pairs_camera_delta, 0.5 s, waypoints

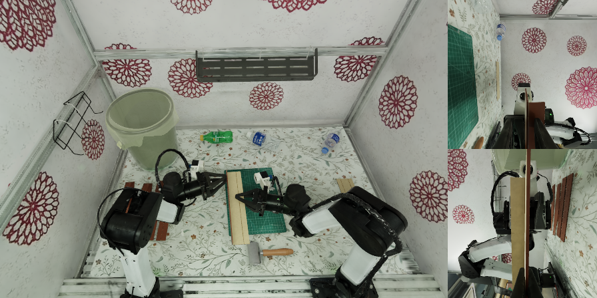R 53 165 785, -98 -14 14, 2 64 77, 2. L -4 110 837, 93 -29 21, -2 -63 -77, 23. Camera 878, -2 -64 -77

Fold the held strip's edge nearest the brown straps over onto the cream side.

R: position x=+0 y=-1 z=+0 rotation rx=+0.1 ry=-0.3 rz=-0.2 grip=-2 | L: position x=+14 y=+10 z=-4 rotation rx=-0.5 ry=+1.7 rz=+1.9 grip=-1
